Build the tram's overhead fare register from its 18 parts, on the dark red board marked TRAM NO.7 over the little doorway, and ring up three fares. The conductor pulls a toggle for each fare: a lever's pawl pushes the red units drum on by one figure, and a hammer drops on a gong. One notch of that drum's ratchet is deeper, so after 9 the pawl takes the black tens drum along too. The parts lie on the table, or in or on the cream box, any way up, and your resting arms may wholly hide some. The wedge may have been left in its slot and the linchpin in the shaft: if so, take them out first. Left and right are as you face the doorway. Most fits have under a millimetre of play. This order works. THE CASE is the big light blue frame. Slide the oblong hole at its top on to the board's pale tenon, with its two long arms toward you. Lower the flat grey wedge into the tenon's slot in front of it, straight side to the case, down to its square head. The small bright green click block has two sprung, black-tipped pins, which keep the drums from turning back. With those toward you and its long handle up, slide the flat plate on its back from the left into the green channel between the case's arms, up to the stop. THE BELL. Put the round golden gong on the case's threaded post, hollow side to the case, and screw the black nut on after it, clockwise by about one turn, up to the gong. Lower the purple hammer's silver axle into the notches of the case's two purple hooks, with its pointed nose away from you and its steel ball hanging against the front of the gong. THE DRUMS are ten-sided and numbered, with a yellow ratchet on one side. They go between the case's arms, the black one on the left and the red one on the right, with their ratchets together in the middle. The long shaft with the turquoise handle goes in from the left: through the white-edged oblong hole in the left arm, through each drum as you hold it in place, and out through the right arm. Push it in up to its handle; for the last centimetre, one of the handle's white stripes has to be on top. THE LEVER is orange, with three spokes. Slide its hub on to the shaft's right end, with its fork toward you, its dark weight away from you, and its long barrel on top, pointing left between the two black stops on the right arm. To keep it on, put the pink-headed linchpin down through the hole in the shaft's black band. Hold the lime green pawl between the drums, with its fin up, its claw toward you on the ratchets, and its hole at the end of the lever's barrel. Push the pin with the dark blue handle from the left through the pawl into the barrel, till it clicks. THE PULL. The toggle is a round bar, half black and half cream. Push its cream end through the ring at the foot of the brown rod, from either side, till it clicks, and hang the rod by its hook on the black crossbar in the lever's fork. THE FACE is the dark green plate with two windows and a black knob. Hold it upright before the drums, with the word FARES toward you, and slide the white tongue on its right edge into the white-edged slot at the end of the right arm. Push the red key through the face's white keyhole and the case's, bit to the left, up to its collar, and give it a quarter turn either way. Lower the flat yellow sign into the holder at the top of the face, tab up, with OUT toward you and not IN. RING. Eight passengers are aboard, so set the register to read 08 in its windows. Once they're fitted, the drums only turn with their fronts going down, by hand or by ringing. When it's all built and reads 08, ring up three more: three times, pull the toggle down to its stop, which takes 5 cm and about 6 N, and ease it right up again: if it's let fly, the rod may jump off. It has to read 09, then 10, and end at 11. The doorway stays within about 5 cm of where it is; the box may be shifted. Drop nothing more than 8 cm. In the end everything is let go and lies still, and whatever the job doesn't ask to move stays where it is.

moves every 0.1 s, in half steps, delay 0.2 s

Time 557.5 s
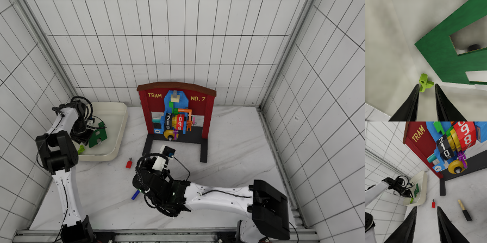C550 R467664345468530590575566504036 L368712390478597492597521484029

L490492499505502505500
L491486502505502505500
L491480504507502506500
L491480502507500506500
L491480502505500505500
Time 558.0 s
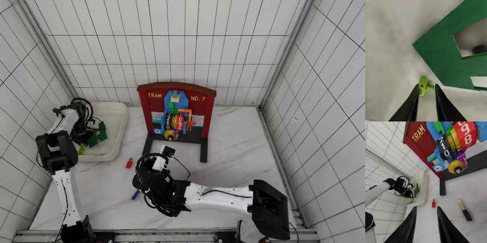C550 R466664344468531590575566504036 L367714390478597492597521484029

L492480500505500505500
L492480500505500505500
L494484498
L496492501
hold
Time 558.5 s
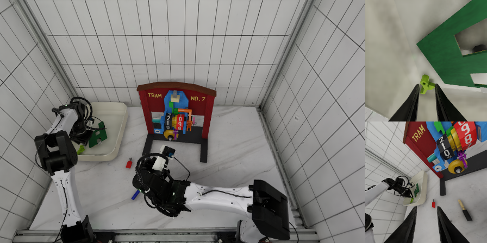C550 R466664344468531590575566504036 L367712390476597495596523485029

L500506500
L500506500
L501506498
L501506498
L501506498
L502506499
L502506499
L501506498
L501506498
L500510500
L498514499
L496518499
L496520499
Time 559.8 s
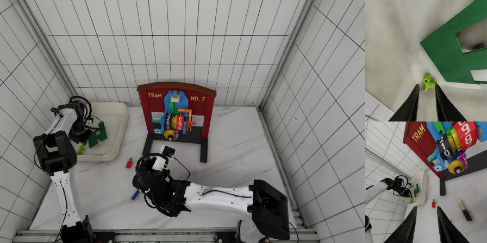C550 R466664344468531590575566505036 L366711390475597496596524485029

L494520500
L495520503
L495520503
L498518501
L498518501
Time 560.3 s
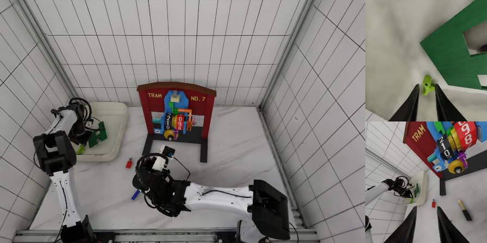C550 R466664344468531590575566505036 L365714389475597495596524485029

L498518499
L498518499
L498520499
L498518499
L500514500
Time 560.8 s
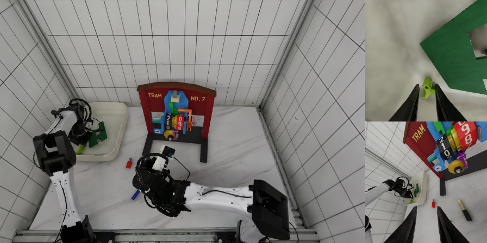C550 R466664344468531590575566505036 L365715390475597496596524485029

L500512500
L500512500
L500512500
L500512500
L500512500
L500508500
hold
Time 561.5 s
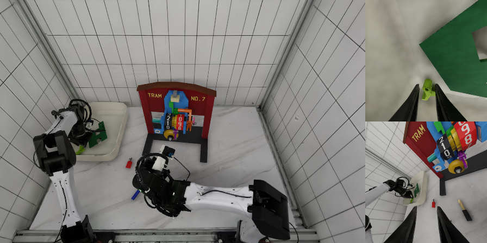C550 R466664344468531590575566505036 L365716390475597496596524485029

hold
hold
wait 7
L499498502500500500470
L499498502500500500470
L502500501500500500483
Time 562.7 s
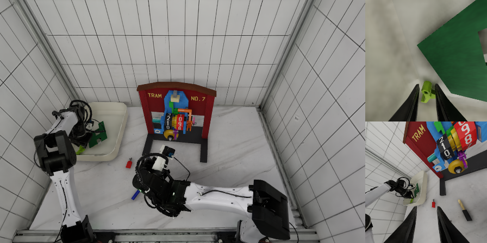C550 R466664344468531590575566505036 L365717390475597495596524485023

L503502497498500499483
L503504497498500499483
L501504496
L501504496
L501504496
L503504497
L501504496
L501504496
L501504496
L501504496
L501504496
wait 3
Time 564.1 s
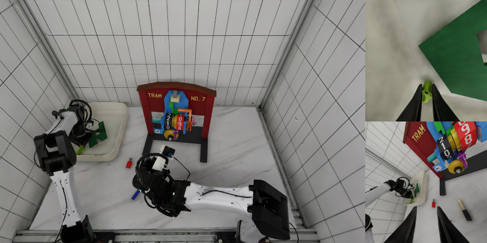C550 R466664344468531590575566505036 L364717390475597495596524485017

hold
L504494501
L508490502
L510486503
L509482505
L509478507
L506474510
L505470512
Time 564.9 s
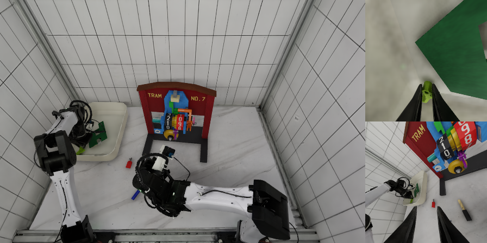C550 R466664344468531590575566505036 L365717388476597493596523484017

L506468514
L507468512
L509468513
L509472513
L509478511
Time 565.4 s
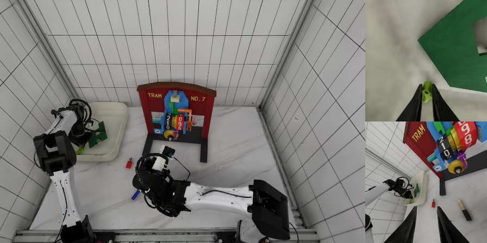C550 R466664344468531590575566505036 L365715388476597493596523484017

L507480512
L507482512
L507482512
L507482512506500502490
L505482512
L502486509
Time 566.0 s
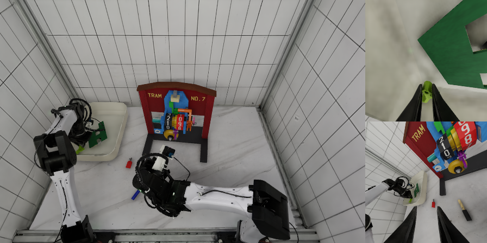C550 R466664344468531590575566505036 L365714388476597493596523484017

L499490504
L500494500
L500496500
L498496499
L500496500
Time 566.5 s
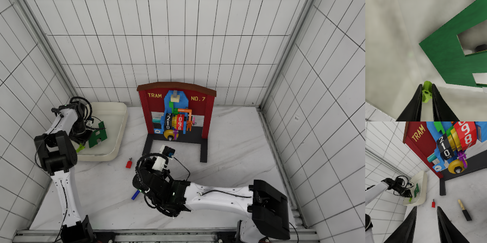C550 R466664344468531590575566505036 L366712390475597494596524485017

L500496500
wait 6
R493516502498498501494 L502482501
R484532504498494501494 L506468502
R471558507495490505500 L510454503
R459570507493486509500 L513446506
R456560510492486512500 L514452502
R452554509493484517500 L517446499500500500490
R448550508494484521500 L520440495500500500490
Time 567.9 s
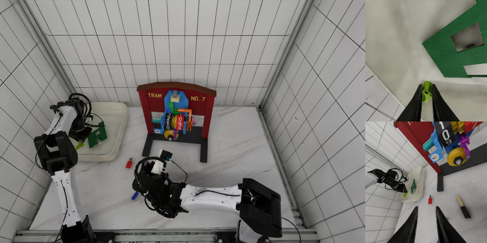C550 R464676344465535587577563505031 L367706391475597496596524484017

R459534507497486520500 L516452494
R462518518498490516500 L533452495504498495490
R467496530500494516500 L550450493507494490490
R470486533502498515500 L549450495507494490490
R473478524504498514500 L567450498513490483490
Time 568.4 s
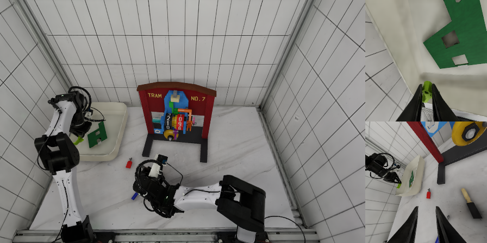C550 R458689346458539582575566507031 L370697391475597497596524485017

R476470512505498512500 L578456495514486479490
R479468509505498512500 L588466491511484474490
R481470507505498512500 L595474487509482469490
R481472507504498509500 L596480483507482467490
R483474508504498509500 L593486478505480466490
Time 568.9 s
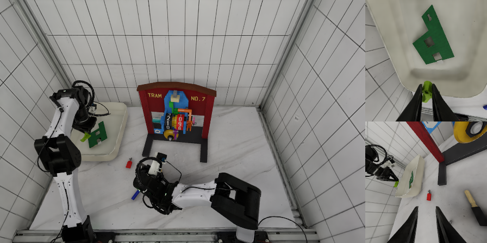C550 R457690349457538582574567507031 L383688391483599504598517491017

R486478506504498507500 L594484476503480466490
R492486506 L595480479504478464490
R497496503 L588482483503480466490
L587488477499480465490
L590490473498478464490
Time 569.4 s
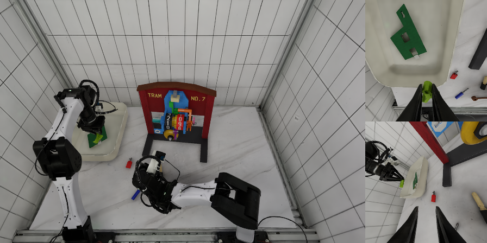C550 R454686349455535582571570509031 L400684386501600505600499502017

L579494476499482466490
L582496473497480466490
L585498472496480463490
L576500473493480465490
L580508473491480464490
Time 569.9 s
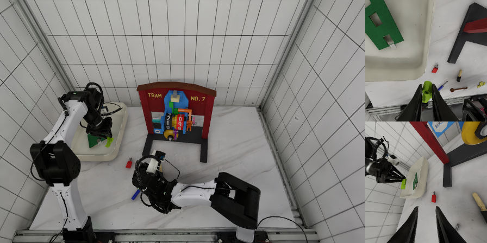C550 R454686349455535582571570509031 L414682379518598504597482514017

L581514471490480462490
L576516471489482464490
L579518470487482463490
L576520473489482464490
L573522470489482466490
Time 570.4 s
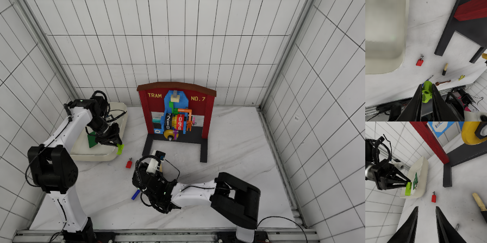C550 R454686349455535582571570509031 L426685372533594499591468525017

L565520476490484470490
L554514484491486473490
L546512490492488475490
L538510490494492478490
L531506494497494482490
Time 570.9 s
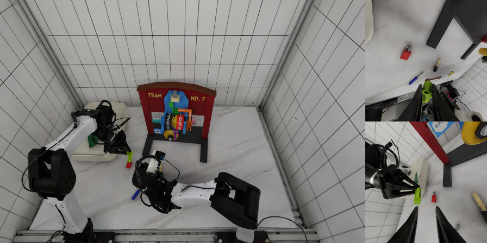C550 R454686349455535582571570509031 L438690364548587495582457538017

L528504495498496485490
L526502495497496487490
L525504490497496487490
L524506488496498486490
L524506488496498486490
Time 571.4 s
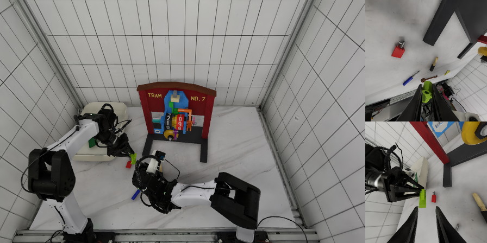C550 R454686349455535582571570509031 L441692362553584494578454542017

L522504494497498487490
L518502497499498489490
L515498498498500491490
L513496499500500492490
L511498499500500492490
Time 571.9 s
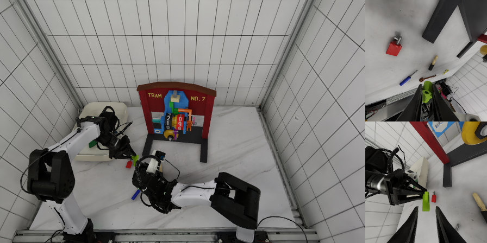C550 R454686349455535582571570509031 L443693361556582493575452545017

L511498499500500492490
L509498498500500494490
L507498498
L504500499
hold
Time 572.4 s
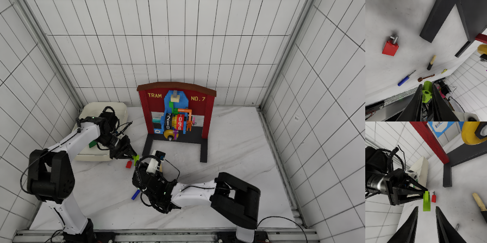C550 R454686349455535582571570509031 L444693361558581494574450545017

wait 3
R499502504
R498502506
R497504510
R495504509499498502500
R493504509
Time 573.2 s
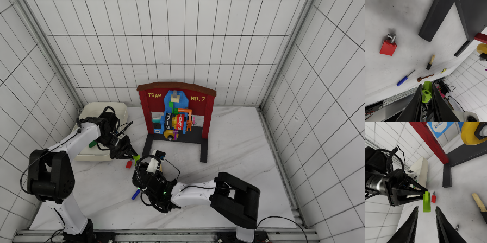C550 R454687350455535582571570509031 L445693361559580494573449545017

R492502508501494502500
R489500509503494503500
R486498513503496503500
R486500513
R484500514
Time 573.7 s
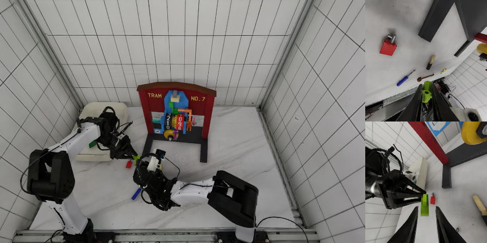C550 R454688352455535582571570509031 L445693361559580494573449545017

R487496509
R487496511
R487496511
R487498509
R490498506
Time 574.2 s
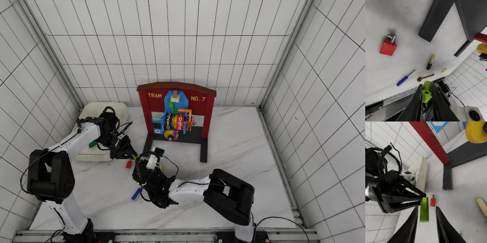C550 R453689355455535582571570509031 L445693361559580494573449545017

R494496500
R494494500
R494492500
R494492500
R496494501
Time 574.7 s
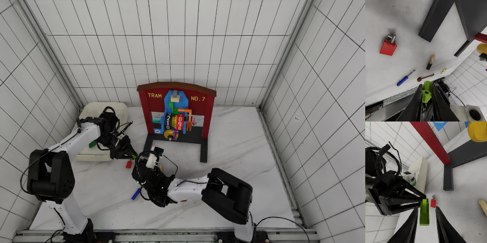C550 R452690356455535582571570509031 L445693361559580494573449545017

R496496499
hold
hold
hold
hold
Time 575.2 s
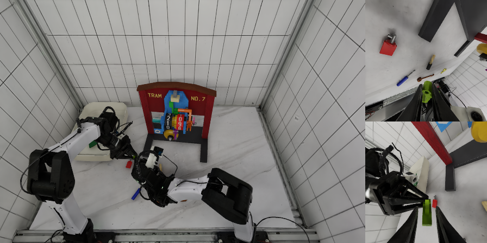C550 R451689356454534582570571511031 L445693361559580494573449545017

R499502502
R497504503
R496504505
R496504507
R497502510
R497500510
R497502510
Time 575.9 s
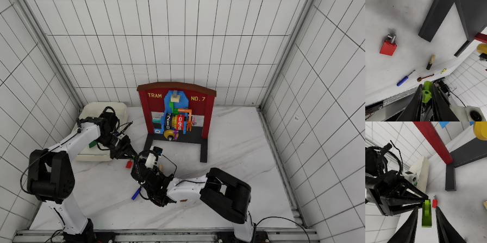C550 R450689356454534582570570511031 L445693361559580494573449545017

R498502508499500502500
R498504508
R498502508
R496500505
R499498504
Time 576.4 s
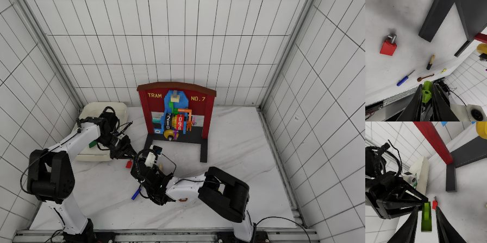C550 R450690358453534582570571511031 L445693361559580494573449545017

hold
hold
hold
R501500502500502500469
R501500502499502502469
R500500500499500502488
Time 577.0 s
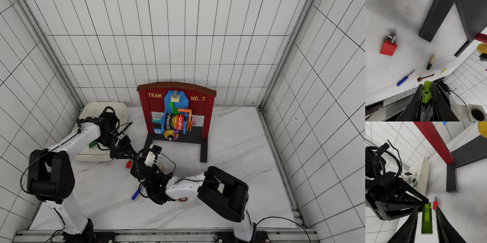C550 R449690358453534582570571511021 L445693361559580494573449545017

R500500500500500500494
R500500500500500500494
R500500500500500500494
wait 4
L501500498498500499532
L501500498498500499532
L501500498498500499525
hold
